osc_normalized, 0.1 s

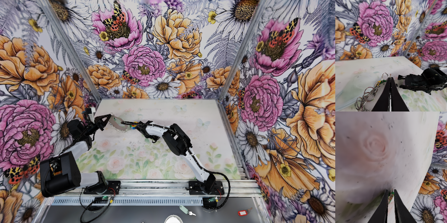R 371 -35 16, 51 -45 -73, 50 -54 68, 13. L 351 289 241, 77 -64 -1, -59 -72 37, 2. Camera -149 -83 875, 65 1 -76, 0 -100 0

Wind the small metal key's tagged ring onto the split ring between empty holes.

[0.000, 0.001, 0.003, 0.000, 0.000, 0.000, 0.74, 0.000, 0.000, 0.000, 0.000, 0.000, 0.000, 1.00]
